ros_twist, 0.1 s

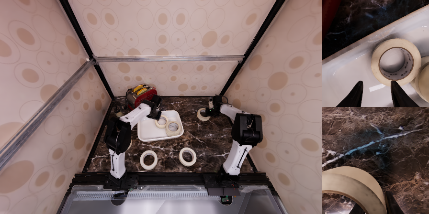R 480 -363 54, 42 -9 -90, -15 -99 3, 25. L 414 102 106, 31 -12 -94, -33 -94 1, 45. Camera -56 65 797, 64 -1 -77, -1 -100 0

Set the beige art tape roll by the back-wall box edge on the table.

right_twist: {linear: {x: 0.002, y: -0.004, z: 0.004}, angular: {x: 0.04, y: 0.00, z: 0.00}}
right_gripper: {position: 0.008}
left_twist: {linear: {x: 0.002, y: 0.001, z: -0.003}, angular: {x: 0.00, y: 0.00, z: 0.00}}
left_gripper: {position: 0.045}
